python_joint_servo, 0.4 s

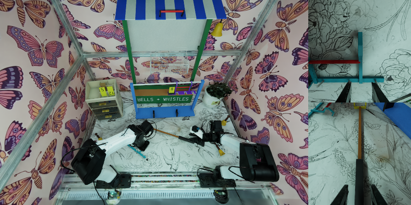R joints -2 81 28 -15 -50 -62, 250 -185 69, 28 76 -59, 94 -34 1, 30. L joints -40 84 49 -50 -1 -4, 192 146 65, 8 -5 -100, -58 -82 -1, 26. Camera -115 62 903, 63 0 -78, -1 -100 -1
right.servo_j([-0.032, 1.407, 0.493, -0.258, -0.873, -1.081])
right.gripper.move(0.030)
left.servo_j([-0.703, 1.463, 0.859, -0.878, -0.024, -0.074])
left.gripper.move(0.026)

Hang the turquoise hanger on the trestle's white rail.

right.servo_j([-0.032, 1.407, 0.493, -0.258, -0.871, -1.081])
left.servo_j([-0.709, 1.477, 0.850, -0.900, -0.017, -0.082])
